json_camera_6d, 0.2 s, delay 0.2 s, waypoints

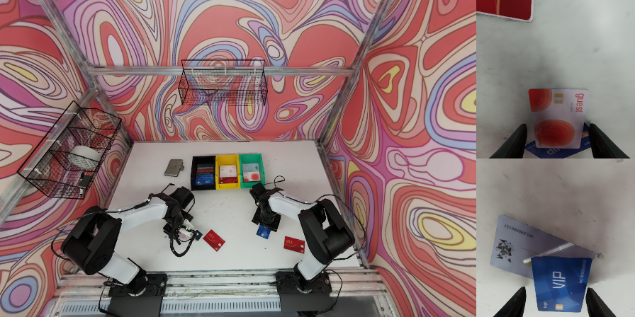R 118 295 908, 0 63 78, 91 33 -26, 61. L -245 310 894, 0 63 78, -50 67 -54, 61. Camera 908, 0 -63 -77
{"right": {"position": [0.118, 0.295, 0.908], "rotation": [0.424, -0.706, 0.568, 0.906, 0.331, -0.265], "gripper": 0.061}, "left": {"position": [-0.245, 0.310, 0.894], "rotation": [0.864, 0.390, -0.317, -0.503, 0.674, -0.541], "gripper": 0.061}}

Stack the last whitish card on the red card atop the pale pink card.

{"right": {"position": [0.121, 0.305, 0.909], "rotation": [0.428, -0.698, 0.574, 0.904, 0.327, -0.276], "gripper": 0.061}, "left": {"position": [-0.242, 0.316, 0.898], "rotation": [0.864, 0.390, -0.319, -0.504, 0.658, -0.559], "gripper": 0.061}}
